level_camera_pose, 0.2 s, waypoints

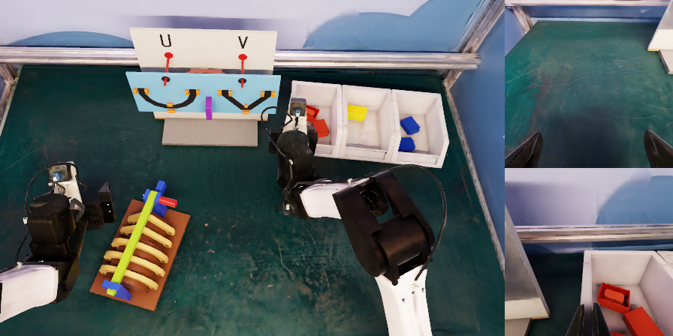R 122 780 563, 9 18 98, 100 -2 -9, 7. L -329 794 372, -12 47 88, 99 2 13, 97. Camera 859, 3 88 48, 100 -3 0
R531695391509518598600498491007 L418698343488547588599502513097

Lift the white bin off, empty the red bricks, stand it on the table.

R530687390510518598600499490000
